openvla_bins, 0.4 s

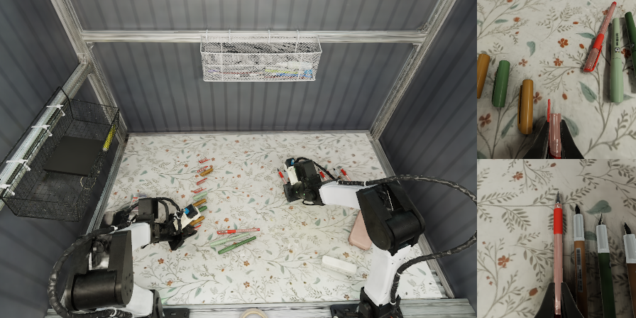R 199 116 1027, -20 7 98, 95 -25 21, 8. L -159 247 914, 64 16 75, 50 66 -56, 13. Camera 877, -1 -64 -77

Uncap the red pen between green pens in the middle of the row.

128 127 125 127 128 127 49 129 108 108 133 137 140 69
